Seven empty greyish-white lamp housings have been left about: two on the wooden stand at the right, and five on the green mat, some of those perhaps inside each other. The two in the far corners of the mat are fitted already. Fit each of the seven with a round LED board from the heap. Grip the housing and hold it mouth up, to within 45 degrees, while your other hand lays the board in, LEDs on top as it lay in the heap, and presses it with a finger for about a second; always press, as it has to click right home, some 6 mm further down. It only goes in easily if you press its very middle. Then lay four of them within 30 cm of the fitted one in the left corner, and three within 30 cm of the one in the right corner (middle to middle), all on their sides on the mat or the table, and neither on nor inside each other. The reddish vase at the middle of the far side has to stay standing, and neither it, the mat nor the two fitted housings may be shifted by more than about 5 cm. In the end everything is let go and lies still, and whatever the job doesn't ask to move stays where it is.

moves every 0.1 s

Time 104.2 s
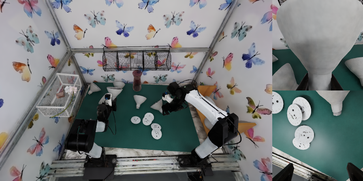C548 R558678355484599502590514542091 L457677389520510597598499480033

R480516498497506502500 L467524497485487499490
R480517497497506503500 L465525496485486498490
R481516497497506503500 L468524497485487498490
R481517497497506503500 L467523497486487497490
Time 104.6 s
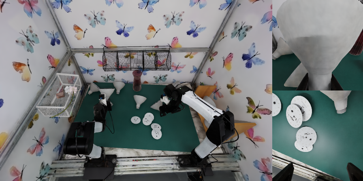C548 R555682354485599499593514535091 L443679388502516599600498498033

R480518497496506502500 L466522498486486497490
R481516496497505502500 L470519499487488497490
R480517496496506502500 L469518500487487497490
R481518495496507502500 L468519501487486496490
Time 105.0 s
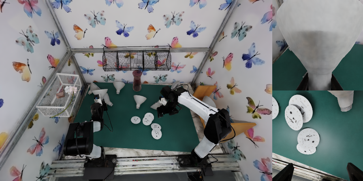C548 R552687354487599496595514528091 L431682388485522596599498516033

R483516496497506503500 L475519500488489496490
R482518495496506502500 L473526500486488495490
R481518494496506502500 L472535500483487494490
R482515495497504503500 L478535500484490494490
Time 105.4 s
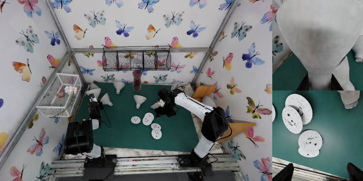C548 R549691353488599494597513520091 L420683388469527591595498532033

R483516494496505503500 L479539499483489494490
R483516494496506503500 L479542498482489493490
R481519493495507502500 L475548499480487491490
R480521491494507502500 L473551498480485490490
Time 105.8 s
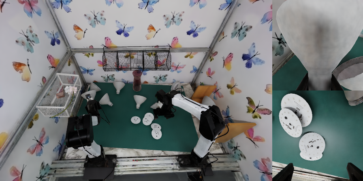C548 R547696353489599492598512513091 L410691389458537583589498546033

R483516492496505503500 L484543497483490491490
R484515492496505503500 L488543498484491492490
R484514493496504504500 L490541499485492492490
R484514493496503504500 L491538501486492492490
